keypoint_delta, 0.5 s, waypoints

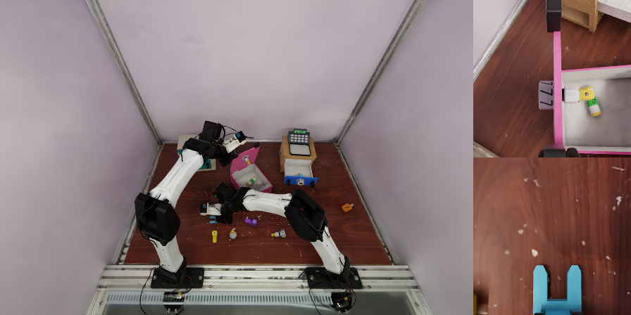R -105 851 347, -51 86 -1, -2 0 100, 15. L -20 622 540, 54 69 47, 48 21 -85, 12. Camera 873, -1 77 64, 100 2 0

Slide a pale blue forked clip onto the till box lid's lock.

R505464498493492578508489547 L500500500495498510506502490
